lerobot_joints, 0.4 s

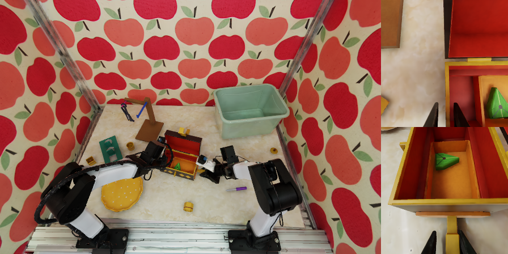R joints 16 99 38 0 -42 -47, 284 -108 26, 17 73 -66, 96 -27 -5, 28. L joints -36 96 50 -8 -12 -15, 343 97 58, 57 -17 -80, -28 -96 0, 19. Camera -87 -64 885, 61 2 -79, 1 -100 -1
{"right_j1.pos": 15.7, "right_j2.pos": 99.5, "right_j3.pos": 37.6, "right_j4.pos": 0.1, "right_j5.pos": -41.7, "right_j6.pos": -47.0, "right_grip.pos": 30, "left_j1.pos": -35.8, "left_j2.pos": 96.4, "left_j3.pos": 50.0, "left_j4.pos": -8.3, "left_j5.pos": -11.9, "left_j6.pos": -15.5, "left_grip.pos": 20}

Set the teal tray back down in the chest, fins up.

{"right_j1.pos": 10.5, "right_j2.pos": 92.4, "right_j3.pos": 37.8, "right_j4.pos": -9.1, "right_j5.pos": -44.1, "right_j6.pos": -53.4, "right_grip.pos": 30, "left_j1.pos": -25.3, "left_j2.pos": 87.0, "left_j3.pos": 50.9, "left_j4.pos": -11.2, "left_j5.pos": 2.6, "left_j6.pos": 1.6, "left_grip.pos": 22}
